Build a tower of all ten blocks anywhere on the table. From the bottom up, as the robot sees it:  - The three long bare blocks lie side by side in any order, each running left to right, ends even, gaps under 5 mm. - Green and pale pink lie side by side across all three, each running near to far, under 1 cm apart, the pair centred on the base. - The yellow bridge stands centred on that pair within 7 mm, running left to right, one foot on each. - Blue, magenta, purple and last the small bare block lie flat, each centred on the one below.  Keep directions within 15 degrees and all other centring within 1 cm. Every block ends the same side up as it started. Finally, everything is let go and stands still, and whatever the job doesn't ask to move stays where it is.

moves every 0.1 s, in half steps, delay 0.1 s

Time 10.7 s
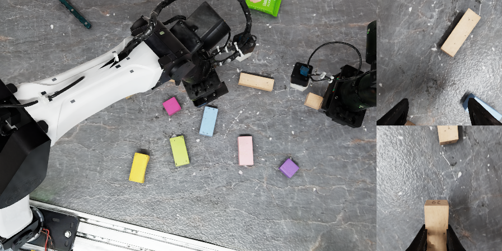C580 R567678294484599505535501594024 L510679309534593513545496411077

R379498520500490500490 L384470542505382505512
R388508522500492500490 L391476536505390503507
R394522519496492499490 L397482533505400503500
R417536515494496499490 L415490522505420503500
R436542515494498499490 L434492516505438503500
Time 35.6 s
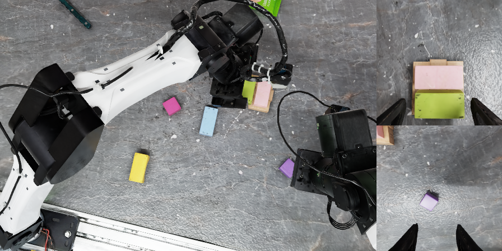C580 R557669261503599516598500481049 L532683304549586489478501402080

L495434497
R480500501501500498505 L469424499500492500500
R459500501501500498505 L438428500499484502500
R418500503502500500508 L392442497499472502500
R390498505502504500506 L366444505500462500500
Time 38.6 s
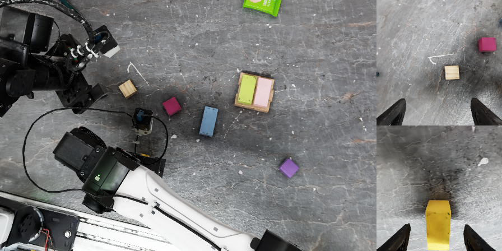C580 R474684263502599516598502480068 L456669307542587527551501414080

R507510496503500493500
R503508497
R503508497
R504506499
R504502499
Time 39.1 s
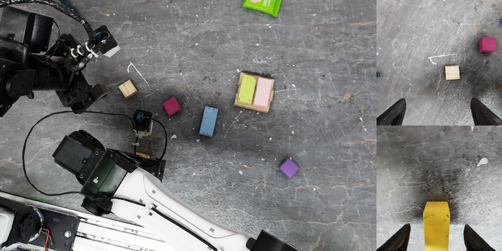C580 R474685262504598517598499480068 L456669307542587527551501414080

hold
hold
hold
R502498500498500500460
R502498500498500500460
R502498500498500500469
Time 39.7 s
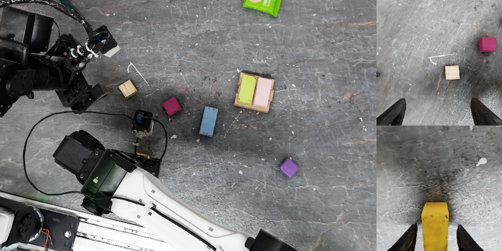C580 R475685262505598517598499480040 L456669307542587527551501414080

R500498500498500500490
R500498500498500500492
R500498500499500502492
R500498500500500500492
R500466498500500500472
R501436498
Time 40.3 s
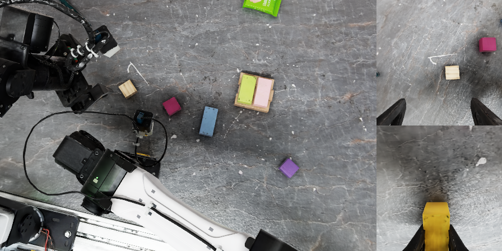C580 R475685262505598517598498480028 L456669307542587527551501414080

R518418516500488502490
R534412533501474506490
R567420550501448506490
R592426567503432505490
R602442575503416505490
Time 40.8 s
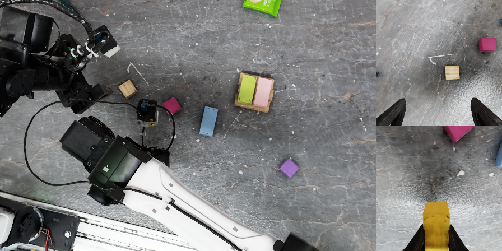C580 R483676266505599515600496492028 L456669307542587527551501414080

R590456577506406509490
R582466577507398511490
R578470576507394511490
R576470579509392512490
R578472578511392512490
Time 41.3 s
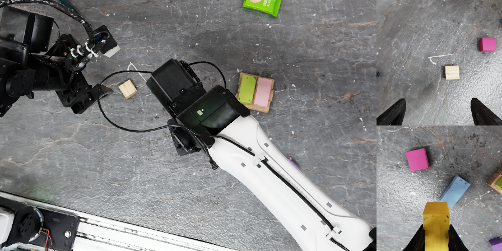C580 R507672281498599511592497539028 L456669307542587527551501414080

R580474578511390512490
R581476575511390512490
R575480575509392510490
R571488574509396510490
R553506557504410507490
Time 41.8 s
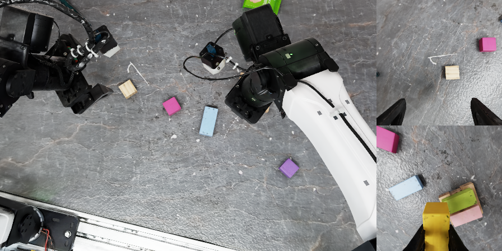C580 R528670297489599508557500582028 L456669307542587527551501414080

R540514538502424508490
R515514521502446508490
R494512510504464507490
R483510506504478507490
R483512506504486507490
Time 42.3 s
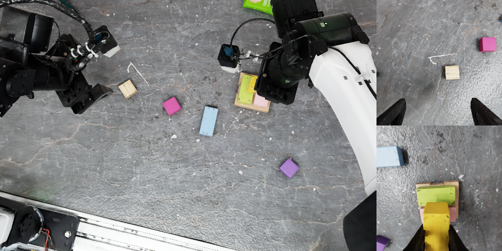C580 R538674303486599503527501596028 L456669307542587526551501414080

R483516506504490507490
R484520504502494508490
R484518504502494508490
R483516506502496508490
R483512506502496508490
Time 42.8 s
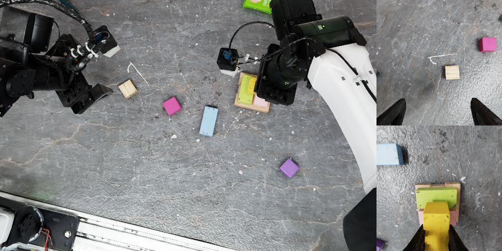C580 R538676303486599503524500597028 L456669307542587526551501414080

R485512506502496508490
R484510504502496508490
R484508504502496508490
R484506504502496508490
R484504504502496508490
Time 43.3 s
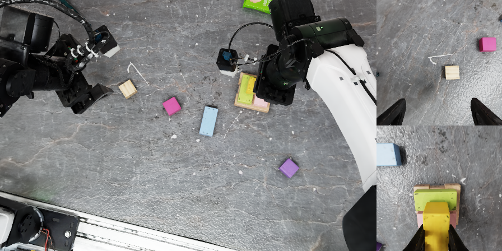C580 R538677303485599504524500597028 L456669307542587526551501414080

R488504501499496506490
R490502500
R494502499
R496498501
R499496502
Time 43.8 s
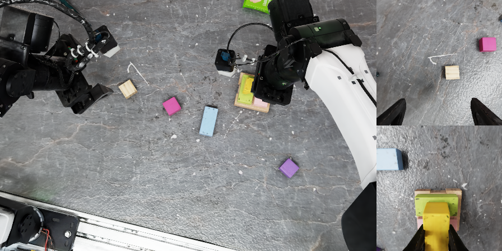C580 R536678303483598503523501597028 L456669307542587526551501414080

R499496502
R499496502502500500522
R499496502502500500522
R499496502502500500520
R500496502
R501496504
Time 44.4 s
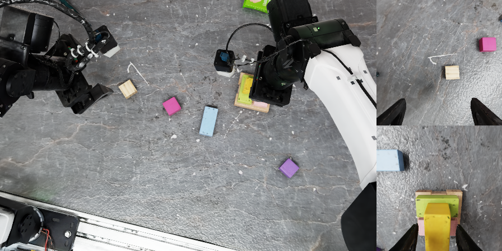C580 R536678303482598503522501598048 L456669307542587526551501414080

R500496502
R502496501
R502466501
R502434500
R482418486499502496500
R463420466498502490500
R431464432492502481522
R410496414490502476522
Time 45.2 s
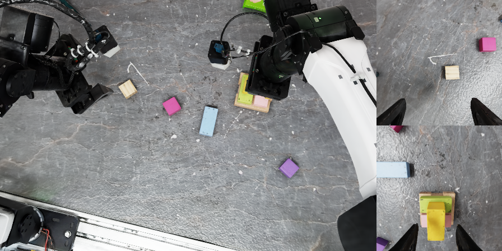C580 R531669303483598504521500598053 L456669307542587526551501414080

R410528416494506473533
R424554423494510473522
R457562449499512478512
R476564477502514483500
R499562496503514487500
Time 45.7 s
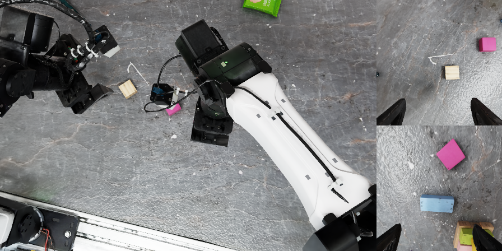C580 R510675287495600499516502599091 L456669307542587526551501414080

R509556504502512489500
R516548507502510491500
R516542507501506494500
R515540505501506494500
R515540503499504494500
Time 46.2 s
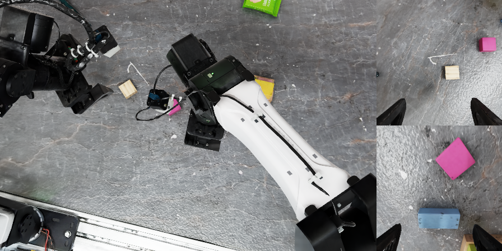C580 R509682287498600500519500598091 L456669307542587526551501414080

R516536500499504494500
R516532500499504494500
R516526500499504494500
R516522500498504492500
R518520498498504492500
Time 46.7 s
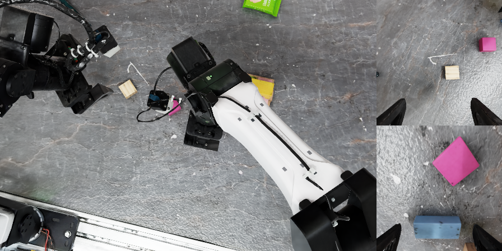C580 R509686288497600501520500598091 L456669307542587526551501414080

R520518497498504492500
R520516497498504492500
R519516495496504493500
R516514496497504495500
R512510497497504497500
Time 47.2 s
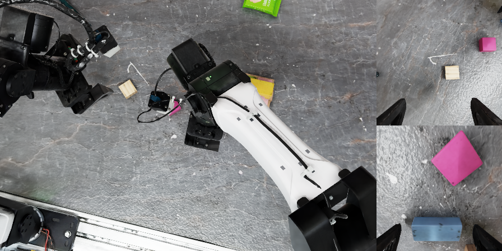C580 R510687287499600501520500598091 L456669307542587526551501414080

R507506496
R504500499
hold
hold
R502498500500500500460
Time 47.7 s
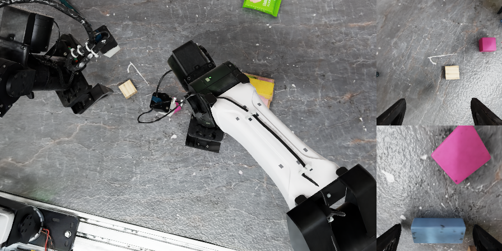C580 R510688287500600500521500598091 L456669307542587526551501414080

R500498500500500500460
R500498500500500500478
R500498498500500500493
R500498498500500500493
R500498500500500500493
R500468498500500500460
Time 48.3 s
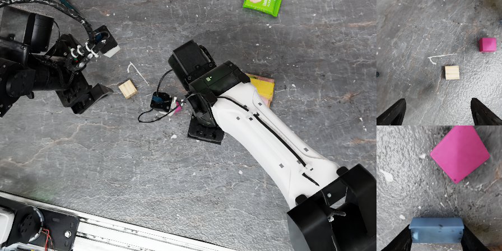C580 R511688287500600500521500598060 L456669307542587526551501414080

R501438498
R507408504500512500490
R511386514505524503490
R528384524507552503490
R547392524505576503490
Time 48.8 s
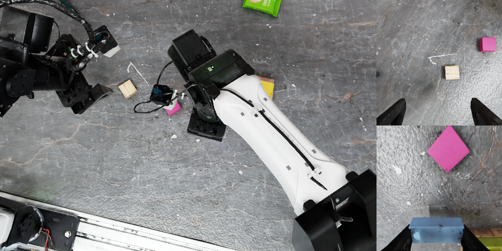C580 R512680288501600498528501596059 L456669307542587526551501414080

R556408528504594501490 L517500494
R558424529504604501490 L534500488498500499500
R554438530504608501490 L567504478500500498495
R552448531505608503490 L589506475500498500495
R551460533505610503490 L607514473502496501494
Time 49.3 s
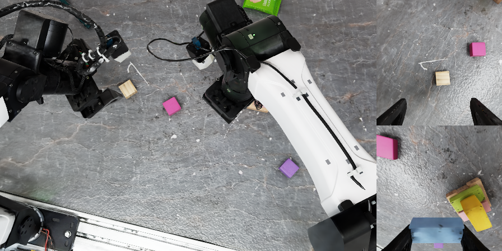C580 R523668294501600498576500565059 L463669303545586523549499413077

R551472535503610503490 L614518477502490501500
R548484536503608503490 L609526484504486501495
R546494536502604501490 L605530492506484501500
R534508531502588501490 L578532506510482500500
R525514529502574501490 L560530519512484497500
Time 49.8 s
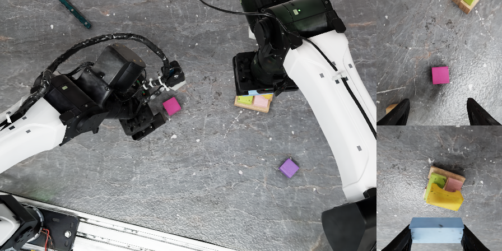C580 R534665300501600498600499504059 L486677292543589517545496411070

R511512522505548503490 L534520529513484495500
R500510518505526503490 L517518529513488495500
R493510516507512503490 L507518523512492497500
R493514512505506503490 L507520519510494500500
R492516510 L507520519510496500500
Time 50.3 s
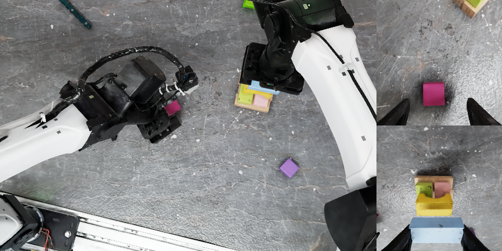C580 R537668302501600498598498479059 L491683293543588521549497413070

R492512510 L506518517510496500500
R493510512505500503490 L506514515508496500500
R492510510 L506510515508496500500
R492506510 L505504513508496500500
R492504510 L503500512508498500500
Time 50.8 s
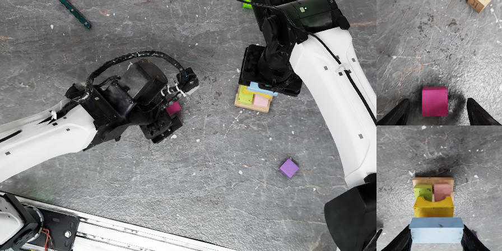C580 R537670302502600498598498478059 L491687294543587522550497413070

R492502510 L503498512508498500500
R494502510 L503498512508498500500
R494502508 L500498510508498500500
R494500508 L500498510506498501500
R495500503 L500498508506498501500
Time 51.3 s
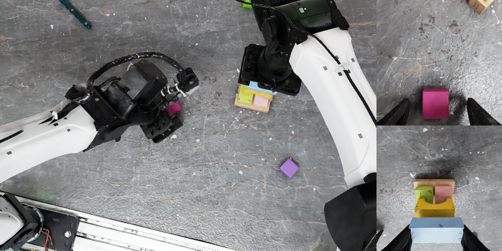C580 R537670303501600499598499478060 L491688294544587523550498414070

L502496508
L503498505
L500498502
hold
hold
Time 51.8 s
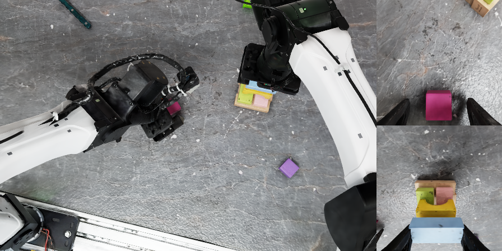C580 R537670304501600500598499478060 L491687296543586526551500414070

hold
R498506500
R496512501
R498512500
R498512499
R500512498
R500510498
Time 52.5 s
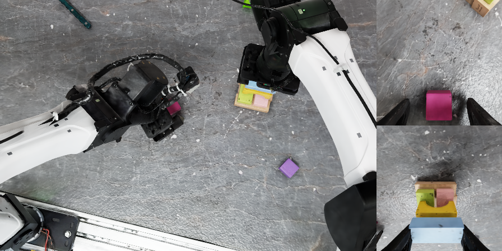C580 R537671304501600500598499478060 L491687296543586526551500414070

R500508498
R500504500
R500504498
R500504498
R500504498
hold
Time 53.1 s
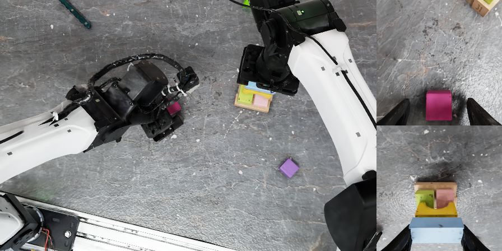C580 R537672304501600500597499478060 L491687296543586526551500414070

hold
L500500500498500500460
L500500500500500500460
L500500500500500500470
L500500500500500500490
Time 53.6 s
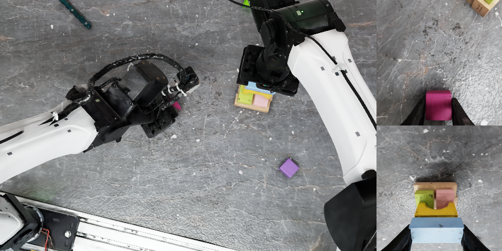C580 R537672304501600500597499478060 L491687296543586526551500414030

L500500500500500500492
L500500500500500500493
L500500500500500500493
R500502500 L500470498500500500471
R500506500 L500440498
R500506500500500500522 L500442500
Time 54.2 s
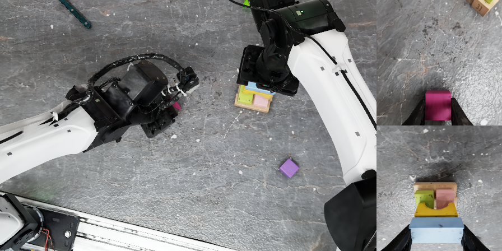C580 R537673304501600500597499478060 L491687295542587525551500414029

R498504500502500500522 L505450505
R499500502502500500520 L505474503
L500490500
R499494502 L502488501
R499494502 L505486505
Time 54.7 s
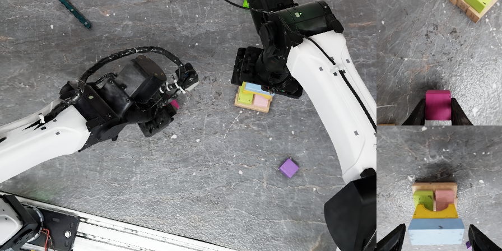C580 R537674303501600499597499477080 L491682295542587525551500414029

R498464500 L507484504
R498432500 L508484506
R509420475504510501500 L505488505
R520424446506520499500 L502492501
R541462394505536497500 L509474502500504500490
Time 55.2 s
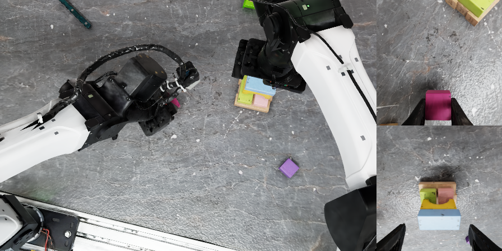C580 R537667303500600501597500475080 L491680295543587526551500414029

R554476372515548494500 L515452503500508500490
R558500371523554493493 L540432505500520500490
R553516393531558493493 L558426503500532500490
R548538415533556492492 L576440501499544502490
R546554423531554491495 L583466497494552508490
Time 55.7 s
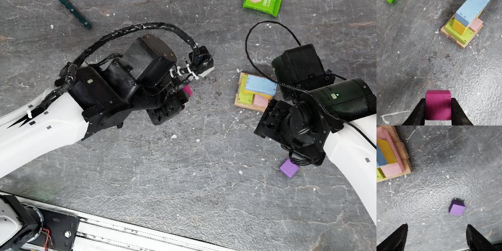C580 R547669273505600501586496450073 L499665299549584526544502410029

R534556453529544491500 L586498492491556514490
R524552478525534492500 L590508489489560515490
R512536509523522494500 L592510489491564512490
R507522523520514497500 L595510492492566510490
R504512526516508498500 L586520490492562510490
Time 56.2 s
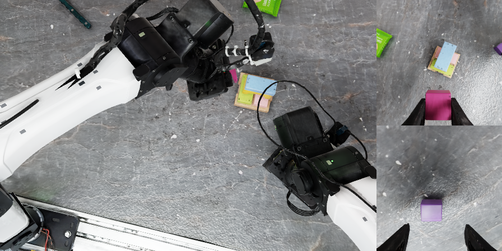C580 R553682260511599506573496432070 L521656303553584510513504401029

R506512523514504497500 L579530486493560512490
R508516515509502496500 L557544480491550512490
R509518510505502495500 L540554478489542513490
R508516508505502495500 L513564476487528513490
R508514508505502495500 L499568478488518511490
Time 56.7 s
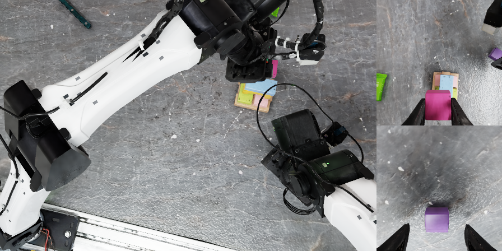C580 R552685262510599510572500430070 L537655306553585497484506401029

R510512506505502495500 L491564480490512509490
R510510508505500495500 L494558483491508506490
R510506508505500495500 L501542487493508504490
R510502506503500495500 L504528493494506499490
R510500506503500495500 L506524492496506499490
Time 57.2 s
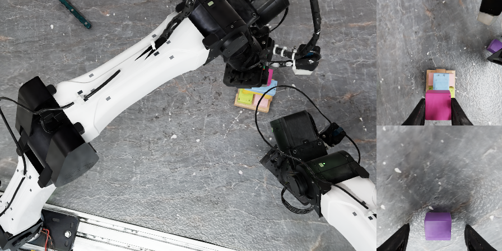C580 R552688262510599511571501430070 L536661304549587492480502402029

R509500504503500495500 L506524492496506499490
R509500504503500495500 L504526493494506499490
R509500504 L502526491494506501490
R507498503 L502526491494504501490
R504498501 L501526494495502503490
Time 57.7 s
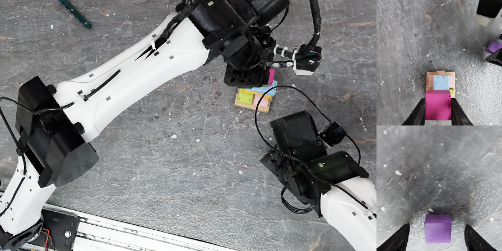C580 R552688262511599512571500430070 L537661303550586491479502402029

L499524496
L500518498
L500506498
hold
hold
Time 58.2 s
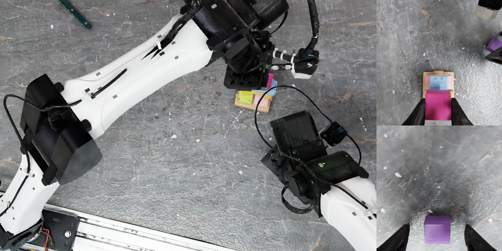C580 R553688263512599512571500430070 L537665303549587489478500402029

hold
L500502500
L500508500
L500512500
L500510500
L502504501
L503500503
L505494503
